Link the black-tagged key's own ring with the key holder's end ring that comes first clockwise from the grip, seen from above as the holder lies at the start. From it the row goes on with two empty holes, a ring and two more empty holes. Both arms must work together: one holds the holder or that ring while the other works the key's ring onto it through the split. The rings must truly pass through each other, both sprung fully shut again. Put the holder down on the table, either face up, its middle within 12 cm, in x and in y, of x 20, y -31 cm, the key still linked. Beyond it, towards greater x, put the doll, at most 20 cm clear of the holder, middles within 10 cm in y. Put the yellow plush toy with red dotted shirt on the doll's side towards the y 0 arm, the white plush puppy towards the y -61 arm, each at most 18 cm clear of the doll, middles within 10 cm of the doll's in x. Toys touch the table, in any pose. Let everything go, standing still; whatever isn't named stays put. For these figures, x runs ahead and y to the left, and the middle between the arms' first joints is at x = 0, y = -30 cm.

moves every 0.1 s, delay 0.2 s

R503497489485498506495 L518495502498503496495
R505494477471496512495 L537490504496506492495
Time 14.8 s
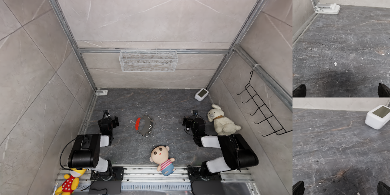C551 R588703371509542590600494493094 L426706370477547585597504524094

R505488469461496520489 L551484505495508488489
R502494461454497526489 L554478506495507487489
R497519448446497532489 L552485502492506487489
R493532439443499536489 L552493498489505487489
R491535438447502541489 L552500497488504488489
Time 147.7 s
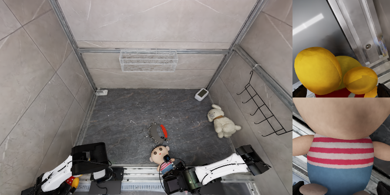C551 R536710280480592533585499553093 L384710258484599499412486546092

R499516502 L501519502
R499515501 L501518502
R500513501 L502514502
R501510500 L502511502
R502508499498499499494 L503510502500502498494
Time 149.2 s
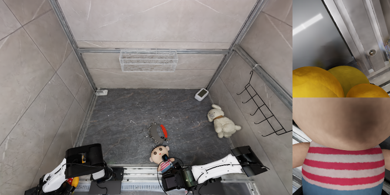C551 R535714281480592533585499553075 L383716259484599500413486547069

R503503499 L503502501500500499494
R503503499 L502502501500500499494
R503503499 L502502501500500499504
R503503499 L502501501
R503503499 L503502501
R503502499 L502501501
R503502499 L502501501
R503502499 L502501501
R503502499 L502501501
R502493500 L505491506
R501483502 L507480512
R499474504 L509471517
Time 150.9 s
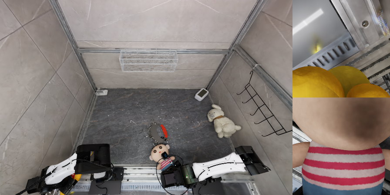C551 R533706283483594531586499552074 L387707271487599502419488557069

R460486547502513500500 L507470568499509502500
R459490551502512501500 L502473569500509503500
R460490554502512503500 L492478570500509504500
R460489556502512504500 L485483572501509504500
R463489559503512504500 L486487574501509505500
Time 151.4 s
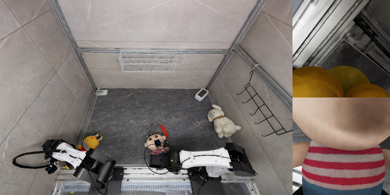C551 R521704301492594533594496534074 L392700301490599505438490578069

R466489561503512504500 L487486577503510507500
R472489563503511504500 L495485579504511507500
R476489564503511503500 L501485580505511507500
R482489565503511502500 L510486579505511506500
R487490565503511501500 L515487578505512505500
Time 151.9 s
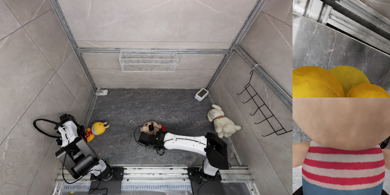C551 R510704326497594534599497516074 L394700332493600505460493591069

R493491564502511501500 L520487577505513505500
R497491564502511500500 L523488576505515504500
R501491564502511500500 L527490574505517504500
R504491564502511500500 L530492572504519503500
R509492563502510499500 L533494570503522503500
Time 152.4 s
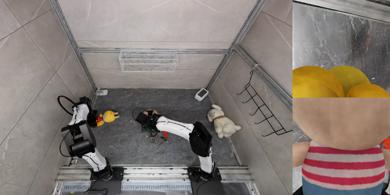C551 R508704356502594535600499497074 L408701365493599509489490599069

R512492562501510499500 L534494570503525502500
R516493561501510498500 L538495567503526502500
R519493559501510498500 L541495565503527501500
R521498552500509498500 L548496560502528500500
R522503546500508497500 L552496557502528500500
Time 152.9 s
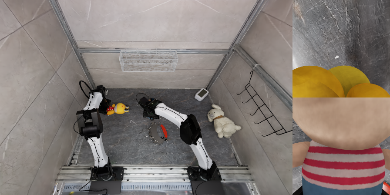C551 R512704380506593535598500482074 L422704391495599513520489597069

R517509528499505497500 L544503542501523500500
R511513514499503497500 L534509528500517500500
R506514501 L516514511499510500500
R499514500 L504515506500504500500
R497517500 L497514505
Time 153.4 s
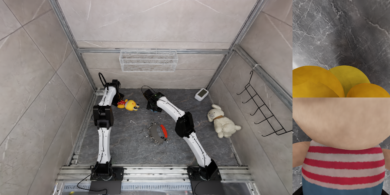C551 R520710393511594533596498474074 L441711407499599513549489587069

R495512504504500501500 L496516507504499499500
R495506503504500501500 L496509510505499499500
R495503501 L496499511506499500500
R495503501 L496496511505499501500
R495503500 L496496510505498501500
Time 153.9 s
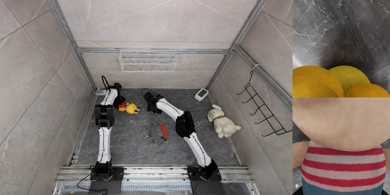C551 R520715393512593534596497474074 L441717405501600510550491586069

R496503499 L496496510505498501500
R496503499 L496496510505498501500
R496503499 L496496510505498501500
R496503499 L496496510505498501500
R496503498500499500520 L496496510505498501524
R496503499500499500520 L496496510505498501524
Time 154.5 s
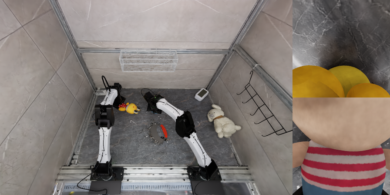C551 R520715394511593534596498473074 L441717406501599510550491586069

R496502499500500500513 L496495509504498501516
R496499500 L496493507504498501500
R496499500 L496493505
R496497501 L496494504
R496483496 L497480499
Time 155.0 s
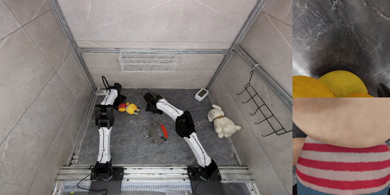C551 R520716393511594533597497474093 L441718407500599513550488586092

R496470492 L498466497
R500459487 L498454493501500500500
R504451484 L498446490502502500500
R529446488500499500500 L497443476504511502500
R552440494500498501500 L496441465507520503500
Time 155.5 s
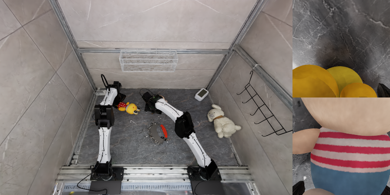C551 R517711390511594532597496476093 L441710407500599515551487585092

R574441498501495502500 L495448455510531506500
R587448506502494504500 L495455458515537508500
R590459504503491504500 L495465464517542511500
R584465501504488504500 L496470468518544512500
R577466494505485504500 L497470470519544514500
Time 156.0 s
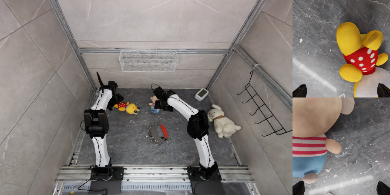C551 R545697388511595529597496477093 L439695388500598522574486566092

R574464490507484503500 L497469469520544516500
R575464485508483501500 L498467469520544518500
R576466482508483499500 L498467469519544519500
R578473482507481495500 L499476483515532515500
R578479483506480491500 L501485495510521509500
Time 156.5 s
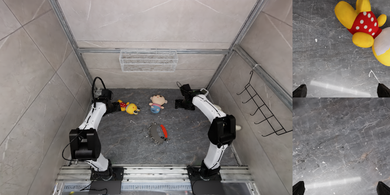C551 R579688382506595531599498488093 L437685371499591540598493519092

R579488483503478487500 L502494505506512505500
R580493484500477484500 L503499505503508502500
R581497482497477482500 L503499504502505501500
R581499480495476481500 L503499503502504500500
R580501473492476480500 L502500503502503499500
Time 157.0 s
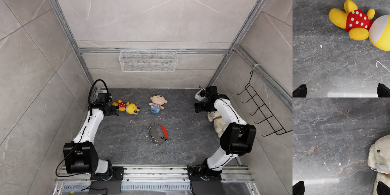C551 R613687375513594531599484506093 L436681369498588547600500503092

R580503468490476480500 L502500502
R553502476492481485500 L502499501
R527500487495486491500 L502498501
R506499496498491495500
R499499499499494498500
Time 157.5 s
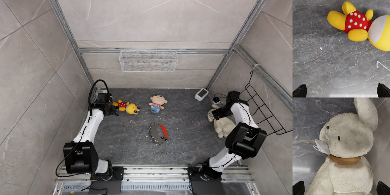C551 R641688365525594525590468529093 L436682370500588548600500500092

R499499499500497499500
hold
hold
hold
R499498499
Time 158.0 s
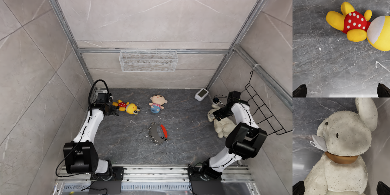C551 R641688366525594525589468533093 L437682370500588548600500500092

R500497499
R500497500
R500497500
R500497500
R500497500
R500497500
R500497500
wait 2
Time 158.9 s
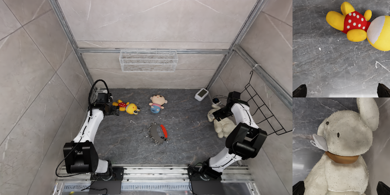C551 R641688365525593526589467533093 L437682370500588548600500500092

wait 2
R505513503500502500500
R510526506500505500500
R514537508500506500500
R516545511499507500500
R513538509499506501500
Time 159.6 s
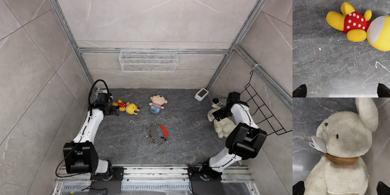C551 R641692367526593527589467531093 L437681370500588548600500500092

R514533508499506500500
R515529507500505500500
R513524505499504500500
R511529503498503501500
R509528502498503501500
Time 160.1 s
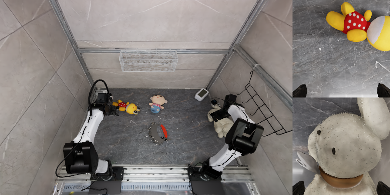C551 R644701370527593527590466527093 L437681370500588548600500500092

R509529502498503501500
R508525501497502501500
R508523500497502501500
R507522500498502501500
R507522500498502501500
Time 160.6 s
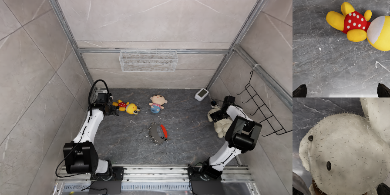C551 R646705371527593526590466527093 L437681370500588548600500500092

R506524500497502501500
R506526499497502501500
R505526498496501502500
R504523497496501502500
R503521496496501502500
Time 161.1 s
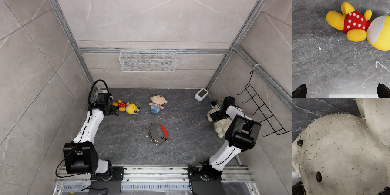C551 R648707373529592527590464526093 L437681370500588548600500500092

R502519495496501502491
R502518495496501502491
R502518495496501502482
R502518495496501502482
R502517495496501502482
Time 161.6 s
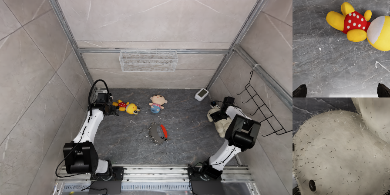C551 R648708373529592527590464525078 L437681370500588548600500500092

R502516495496501502482
R502516495496501502491
R501516495496501502491
R501516495496501502491
R501516495496501502490
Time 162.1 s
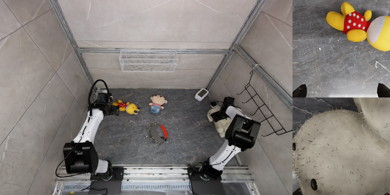C551 R648709373529592527590464525076 L437681370500588548600500500092

R501516495496501502490
R501516495496501502490
R501516495496501502490
R501516495496501502490
R501516495496501502490
R501516495496501502490
R498504495496501502490
R495492495496501502490
R485482497496501502490
R476473499497501502490
R454472506
R434470513
R423469516
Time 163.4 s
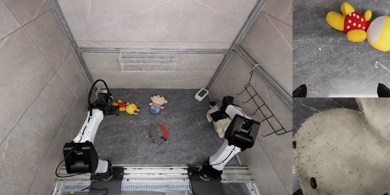C551 R642707372525594522591469527074 L437681370500588548600500500092

R422471517502503499490
R431472524502506498490
R438473533503507498490
R444480544502508498490
R447491546499507498490
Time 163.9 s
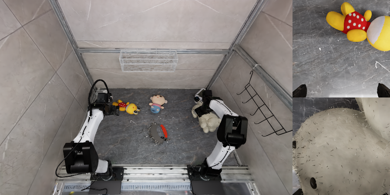C551 R609699384524593526590468531073 L437681370500588548600500500092

R448494544497507498490
R447492542497506498490
R454498530497505497490
R463507518496505497490
R482518499494505496490
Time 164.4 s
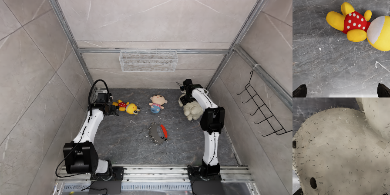C551 R583697410524593529591468528073 L437681370500588548600500500092

R496523492494504496490
R504524490496503496490
R505523495499503497490
R503508501503502498490
R503501503503502499490
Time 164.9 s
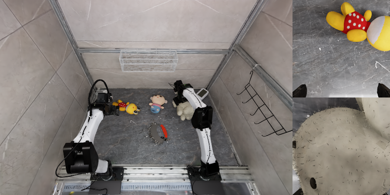C551 R579708408527594521590468528072 L437681370500588548600500500092

R501501503
R501501503
R501501503
R501501503
R501501503
R501501503
R501501503502501500522
R501501503502501500522
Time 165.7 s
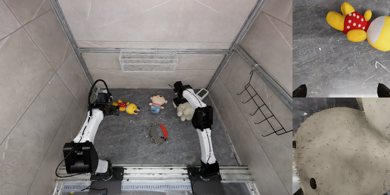C551 R579708408528593522590467528075 L437681370500588548600500500092

R501501503502501500515
R501498501
R501498500
R501498500
R497485496
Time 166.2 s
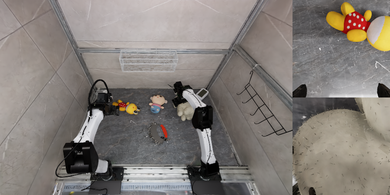C551 R579709408528593524590466527093 L437681370500588548600500500092

R493473493
R489461490501500500500
R488452488
R486449485502500500500
R485445483503500500500
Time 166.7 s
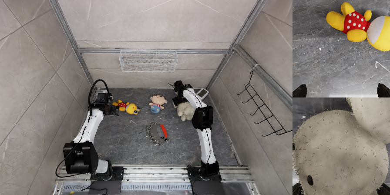C551 R578704408528593523591467525093 L437681370500588548600500500092

R487443481505502503500
R489442480506503505500
R490443478511508513500
R488445476515512522500
R487453476518514529500
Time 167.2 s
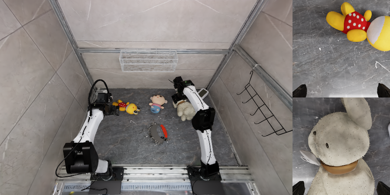C551 R574688403525593528593469520093 L437681370500588548600500500092

R486456485522516533500
R488468498519511526500
R490478508514507517500
R490486513509503510500
R491492509505500506500
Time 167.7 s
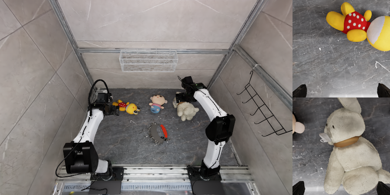C551 R572676394504591542600495500093 L437681370500588548600500500092

R494493505503500504500
R495494504503499502500
R497495503
R498495502
R499496500
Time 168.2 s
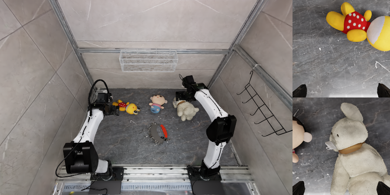C551 R570675396501590544600499500093 L437681370500588548600500500092

R499497499
R500497499
R500497499
R500497499
R500497499
R501497499
R501498499
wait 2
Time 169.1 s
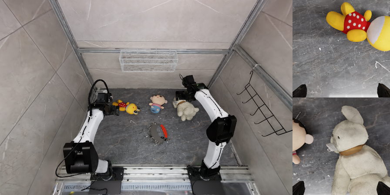C551 R570674396501589545600499500093 L437681370500588548600500500092

hold
hold
hold
hold
hold
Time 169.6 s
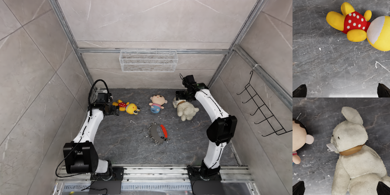C551 R570674396501589546600499500093 L437681370500588548600500500092

hold
hold
hold
hold
hold
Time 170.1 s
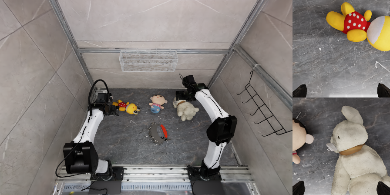C551 R570674396501589545600499500093 L437681370500588548600500500092

hold
hold
hold
hold
hold
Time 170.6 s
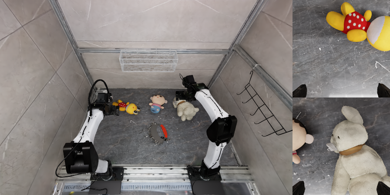C551 R570674396501589545600499500093 L437681370500588548600500500092

hold
hold
hold
hold
hold
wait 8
done
